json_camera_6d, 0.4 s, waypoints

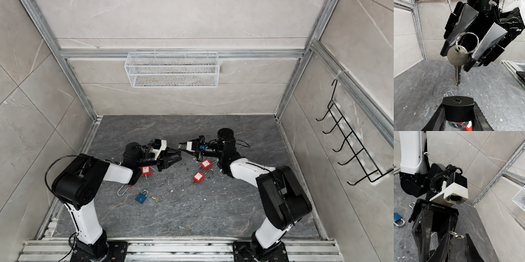R -61 64 774, -99 -9 14, 11 -98 16, 16. L -81 107 825, 99 -11 9, 14 75 -64, 32. Camera 880, 0 -65 -76
{"right": {"position": [-0.061, 0.064, 0.774], "rotation": [-0.121, -0.172, -0.978, 0.107, -0.981, 0.159], "gripper": 0.016}, "left": {"position": [-0.081, 0.107, 0.825], "rotation": [-0.002, -0.651, -0.759, 0.141, 0.752, -0.644], "gripper": 0.032}}

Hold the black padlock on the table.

{"right": {"position": [-0.061, 0.071, 0.782], "rotation": [-0.121, -0.165, -0.979, 0.107, -0.983, 0.152], "gripper": 0.001}, "left": {"position": [-0.081, 0.106, 0.824], "rotation": [-0.003, -0.648, -0.761, 0.141, 0.754, -0.642], "gripper": 0.000}}
